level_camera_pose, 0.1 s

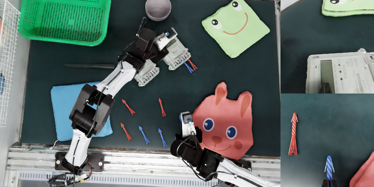R 175 899 -8, -13 74 66, 98 0 20, 5. L 113 877 331, 68 57 45, 54 1 -84, 0. Camera 940, 0 99 13, 100 0 0
R544725248487574566598500520005 L528719333568557545554501416000

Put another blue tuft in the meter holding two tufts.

R547722265472572564592500540000 L528721332568559543554500416000
